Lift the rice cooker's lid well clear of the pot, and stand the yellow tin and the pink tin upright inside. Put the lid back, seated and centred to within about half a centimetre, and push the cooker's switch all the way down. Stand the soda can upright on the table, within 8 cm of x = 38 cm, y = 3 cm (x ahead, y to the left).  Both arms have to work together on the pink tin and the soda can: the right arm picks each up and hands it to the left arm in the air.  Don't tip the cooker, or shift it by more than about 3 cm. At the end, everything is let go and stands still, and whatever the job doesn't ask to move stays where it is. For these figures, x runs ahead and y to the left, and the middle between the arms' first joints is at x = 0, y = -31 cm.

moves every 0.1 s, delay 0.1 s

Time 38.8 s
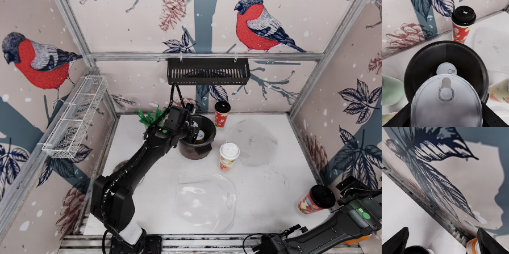C550 R653663310569551552559502419085 L500666384534566567589500455074

R510529433498531499500
R508541446497525499500
R505554471498513500500
R504553487498505498500
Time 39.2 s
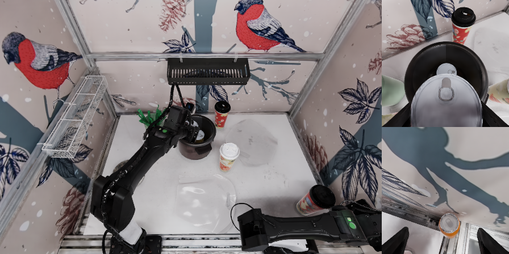C550 R656674288582553523526502403085 L500665384534566567589500455074

R503542496498501497500
R503533498498500497500
R505514497498500496500
R506503497498501495500
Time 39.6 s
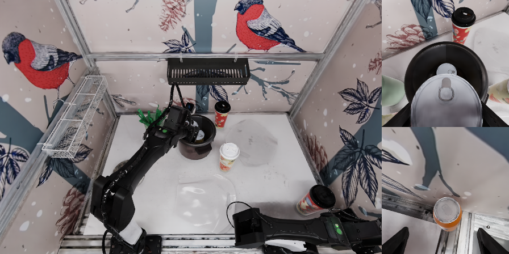C550 R655691287580556522524503403085 L500665384534566567589500455074

R506495497498501495500
R505496497497501496500
R504498496498501497500
R503499496498501497500
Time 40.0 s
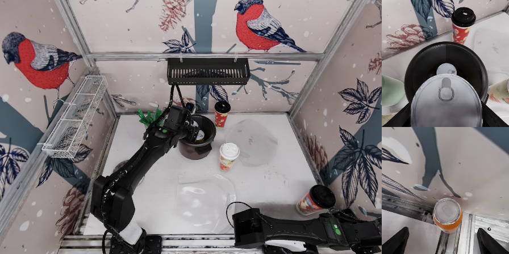C550 R656691287581555522525503403085 L500665384534566567589500455074

R503500496498501498500
R501500497
R501500498
R501500498
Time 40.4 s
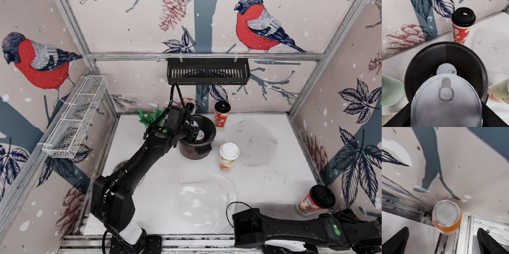C550 R656691287582553522525501403085 L500665384534566567589500455074

hold
hold
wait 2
R506502499500501498491 L504502507
R513503499500501495491 L508503514
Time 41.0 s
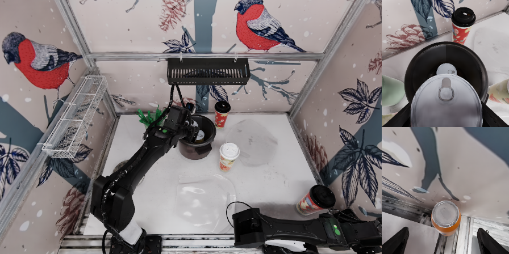C550 R657690286582553522525501403083 L500665384534566567589500455074

R516511500500501496495 L515507528499500501490
R517514501500501497500 L520513538
R516514503 L522520542
R516511503501501497500 L522526539498501501490
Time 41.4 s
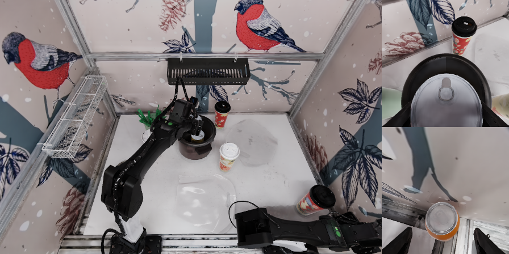C550 R660696286583553520525499403076 L506665395534565568589500455074

R515509503501501496500 L516534527
R514507502502501496500 L512538519498501501490
R513506503502501496500 L508539511
R512505503502500496500 L507541509
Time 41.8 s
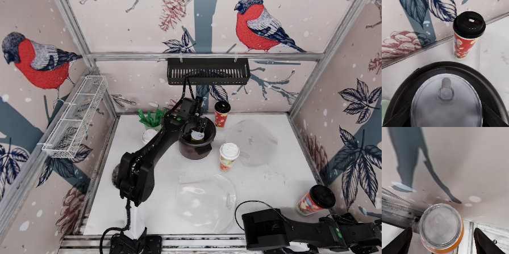C550 R663702286582553520524499403076 L510675404533567566589500455074

R509508504501500499500 L504544503498500501490
R506511504501500501500 L502546500497500502490
R504507504 L501540497497500502490
R502502503 L500533496497500502490
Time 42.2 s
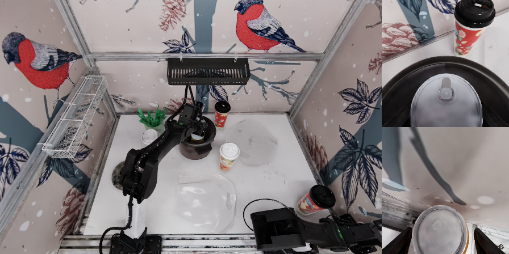C550 R665707287581555520525499403076 L511685405533568565589500455074

R502497502 L500523497
R501497502 L500516499
R501499502 L500515498
R500499502 L499516497
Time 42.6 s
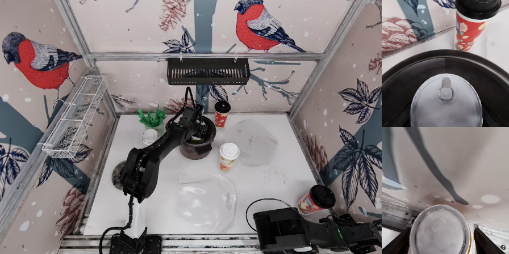C550 R666707287581555520524499403076 L511688405533568565589500455074

L499516497
L499517496
L499515496
L499511497
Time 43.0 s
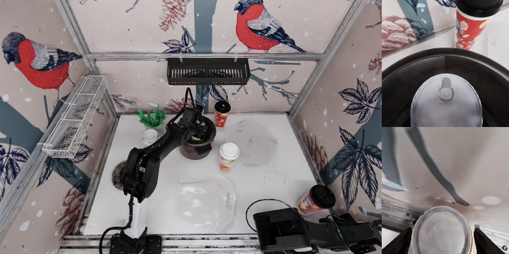C550 R666707288581554520524500403076 L511691405533569565589500455074

L499504499
L499503499
L499503499
L499503499
L499503499
L499503499
L499503499
L499503499
L499503499
L499503499
L499503499
L499503499
L499503499
L500503499
L500503499
L499503499
L499502499
R500500500500500500460 L499502499499500500514
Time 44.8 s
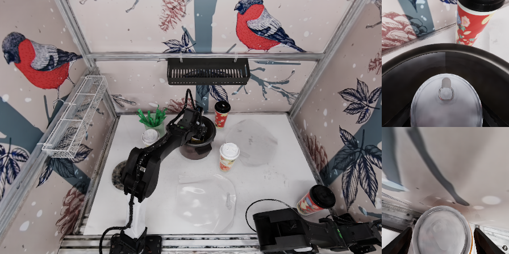C550 R666707288582554521524500403076 L511692405532569565589500455074

R500500500500500500460 L500502499499500500507
R500501500500500500460 L500502499499500500506
R500501500500500500460
R500500500501500500460
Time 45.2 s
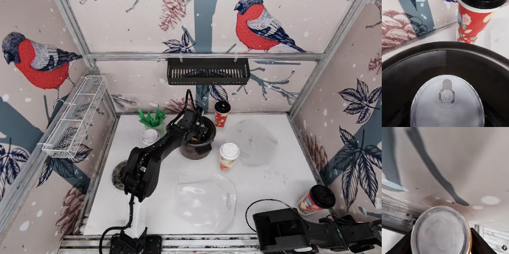C550 R666707288582554520524500403063 L511693405532570564589501455081

L500499498
L500499498
R495499499500500505490 L498494495497501501500
R489498499500500509490 L497487492495501502500
R487476500500499509490 L496466493497500501500
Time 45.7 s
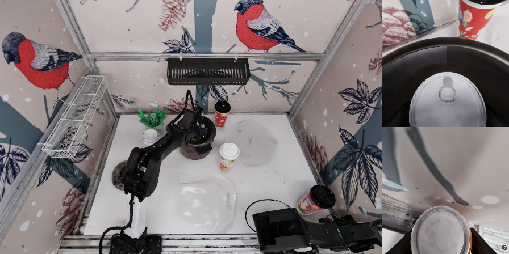C550 R665707287581555520524500403063 L510693404531571563590501455081

R487455502501499508490 L496447495499499500500
R490429502501498504490 L482438485502494499500
R496408502501499497490 L468434472504491498500
R498400511502496494490 L452447455504487499500
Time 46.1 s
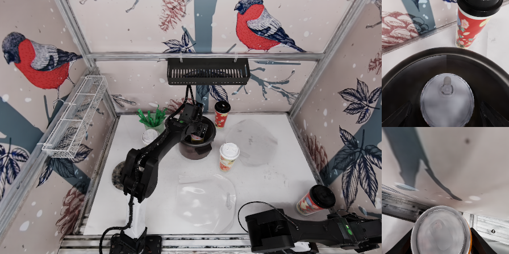C550 R661696287576563519523502403063 L509684402529573561590500457081

R498403518501494493490 L443458449503485499500
R497415536501487495490 L437475450503484499500
R498424548501483496490 L436487452503484500500
R492436559502477497490 L436496454503484500500
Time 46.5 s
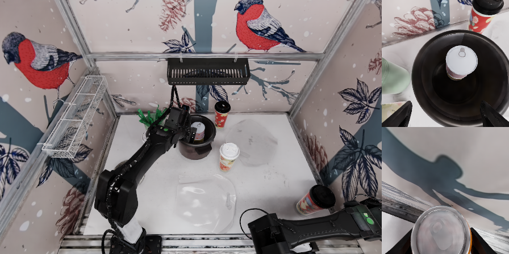C550 R661666295577558527533500406063 L492674385522572566595500469081

R487440563502475496490 L438497457505484499500
R475449565503471494490 L439500463508484498500
R465455565505468492490 L440503468510485498500
R455465562506466493490 L441510476511485498500
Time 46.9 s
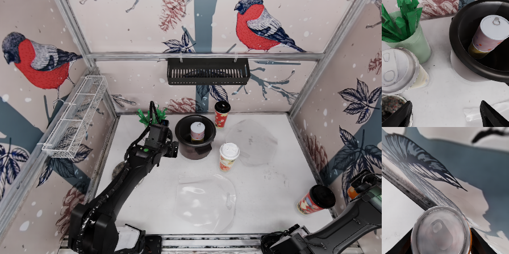C550 R655655317562561550562501422063 L471678368510573568599501485081

R450472561506464494490 L442515481512486498500
R443475558506461495490 L444520486512487499500
R437474555507460495490 L446522488513488500500
R431472547509459495490 L449522490514489501500
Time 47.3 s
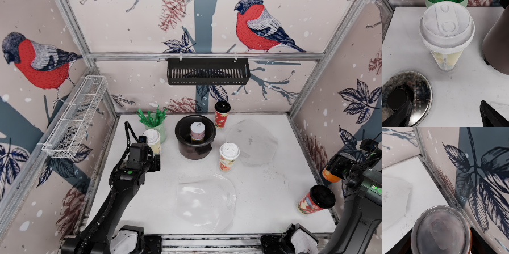C550 R637655336537562569588502452063 L450690358496571571600500505080

R427470541510459495490 L449522491516490502500
R423469533511459496490 L452522490514489503500
R421468528512459497490 L455521488513489503500
R418469522512458498490 L466514491510492503500
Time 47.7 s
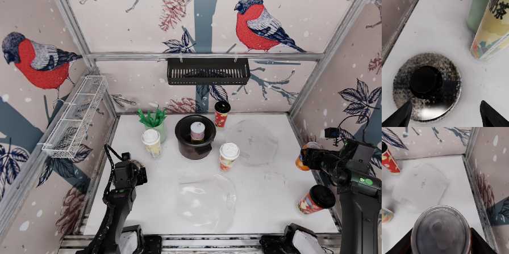C550 R613655347503562578600503493063 L432706349483569571597500523080

R416470518512457499490 L474508493508494503500
R414470511513456500490 L487495503508499503500
R413470505513455501490 L494490508508501503500
R414470498514455503490 L498487509507503503500
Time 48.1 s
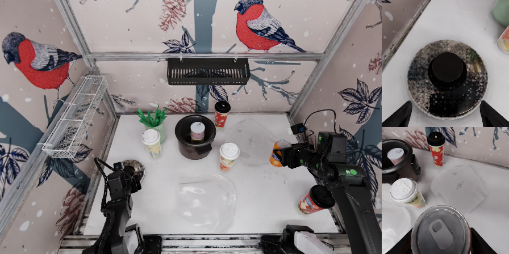C550 R586656350468563571593504537063 L424713344476567570595500532080

R415469493514455504490 L498489508506502503500
R415471489514456505490 L499490506505502503500
R414472486514457506490 L499491505505502502500
R414474484514458508490 L499492504504502502500
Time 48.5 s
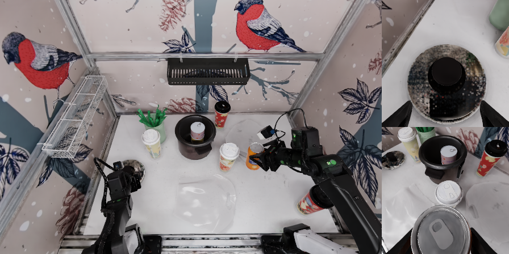C550 R560657346440563550567506574063 L424712345476565572595500531080

R415475482513460509490 L499494503503501501500
R419476482511463509490 L500496502
R422476482510465510490
R438475487509473510490
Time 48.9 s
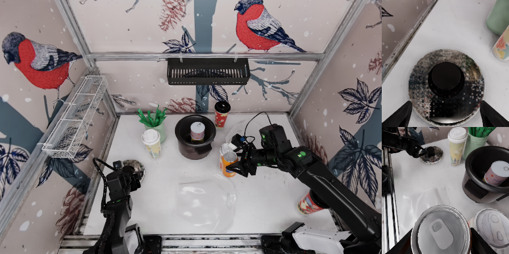C550 R535661339425563522533506594063 L424710346476563574595500530080

R452474491508479510490
R471471496508487510490
R481469499508491511490
R487469500507494511490
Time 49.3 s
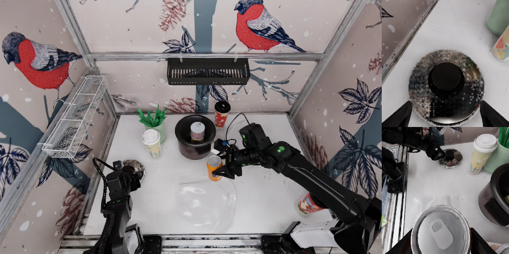C550 R523662336422562509517506598063 L424710346476562574595500530080

R489470500507494510490
R489471500506494510490
R489471500506494510490
R491474500505495509490
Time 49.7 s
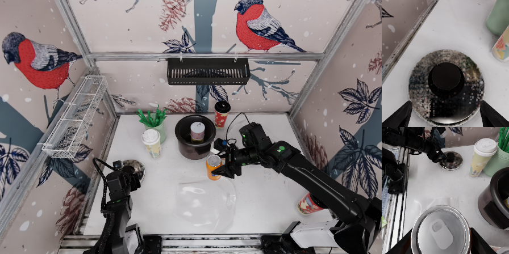C550 R522660336420560509514505599063 L424710346476562574595500530080

R493483500504497506490
R497492500502498503490
hold
hold
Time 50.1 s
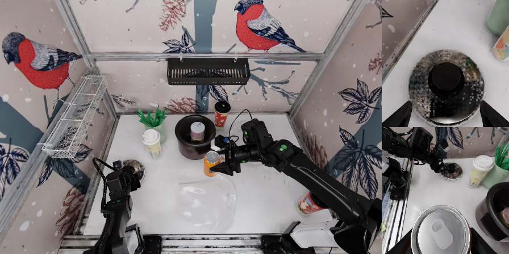C550 R520655336416554508510502599063 L424710346476562575595500530080

hold
hold
L497499509502500501500
L494497517505500502500
L492502524505500502500
